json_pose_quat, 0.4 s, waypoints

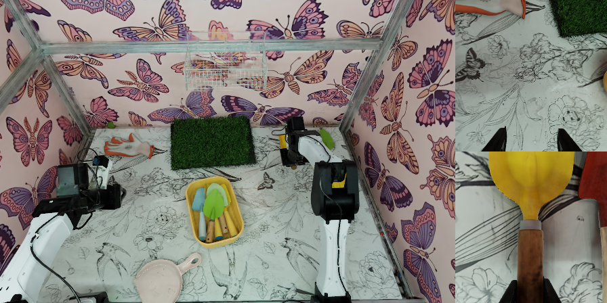R 524 -307 32, 33 -13 -93, 4 -99 15, 21. L 321 295 163, 62 -17 -76, -11 -99 13, 45. Camera -107 -40 888, 63 -1 -78, -2 -100 0
{"right": {"position": [0.524, -0.307, 0.032], "rotation": [0.070, 0.983, 0.034, 0.168], "gripper": 0.021}, "left": {"position": [0.321, 0.295, 0.163], "rotation": [0.078, 0.938, -0.029, 0.335], "gripper": 0.045}}

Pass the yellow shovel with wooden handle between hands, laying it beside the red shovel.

{"right": {"gripper": 0.036}}
